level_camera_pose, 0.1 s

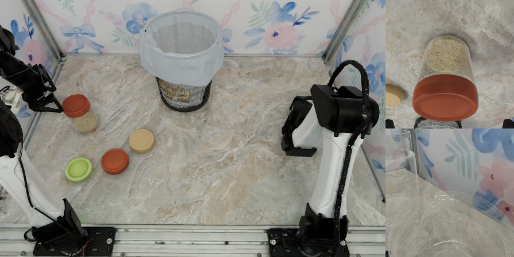R 451 680 564, 72 12 68, 69 -2 -72, 93. L -408 559 490, 27 95 16, -49 0 87, 93. Camera 714, 0 83 56, 100 0 0
R613670391572512568569498428093 L398640372527595516451500587093

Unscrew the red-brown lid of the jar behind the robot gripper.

R606663384572512568569494428093 L398648375526595517450498586094
